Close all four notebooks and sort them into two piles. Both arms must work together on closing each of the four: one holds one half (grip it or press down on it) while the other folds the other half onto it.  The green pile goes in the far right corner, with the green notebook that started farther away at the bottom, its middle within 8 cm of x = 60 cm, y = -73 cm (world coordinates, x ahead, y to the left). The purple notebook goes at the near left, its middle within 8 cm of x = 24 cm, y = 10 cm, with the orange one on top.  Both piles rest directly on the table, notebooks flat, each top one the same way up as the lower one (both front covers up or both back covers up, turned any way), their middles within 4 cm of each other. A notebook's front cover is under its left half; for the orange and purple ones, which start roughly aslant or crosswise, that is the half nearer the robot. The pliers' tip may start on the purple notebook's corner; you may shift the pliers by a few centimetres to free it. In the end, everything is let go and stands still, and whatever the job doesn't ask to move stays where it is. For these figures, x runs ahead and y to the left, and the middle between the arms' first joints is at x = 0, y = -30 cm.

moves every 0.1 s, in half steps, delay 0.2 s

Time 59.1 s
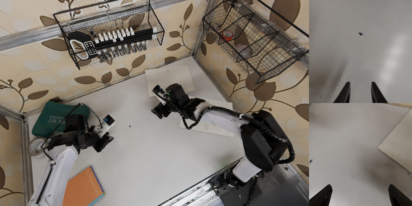C564 R508674335445574538566511575085 L454671296540586533576490435029

R580490561496528494500 L590508672529462485491
R579490562496528494500 L587514673531460486492
R580500559495528493500 L585518672532460489500
R581510557493528492500 L585530672532460489500
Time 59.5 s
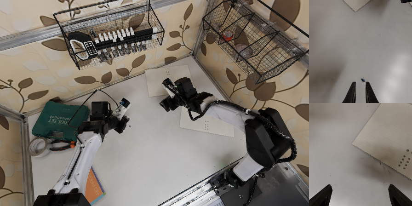C564 R520672344453576544576510565085 L472672318541578547582491444014

R584520556488528492500 L585538670533460492500
R583530553486528491500 L575546654533460492500
R583534553486528491500 L564550638533460492500
R582538551486528491500 L544546615532462493500
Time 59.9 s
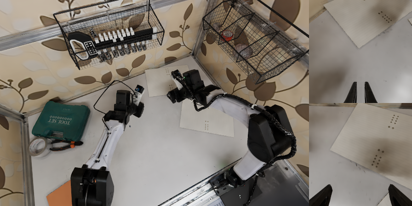C564 R530671353460577549583509555085 L487676339538571560588494452012

R581540553488528492500 L530540599532464493500
R582544551487528494500 L514532576528468493500
R582546551487528494500 L505522563527472495500
R576550546487528494500 L495524547520478496500
